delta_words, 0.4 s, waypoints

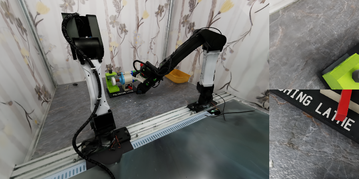R 30 375 657, -55 76 34, 53 0 85, 37. L -266 171 727, 19 71 68, 98 -7 -20, 35. Camera 430, 0 48 88, 100 0 0

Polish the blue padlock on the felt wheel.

R left 70 up 37 away 4 tipaway 3 cw 17 tipleft 4 close 37 L open 1
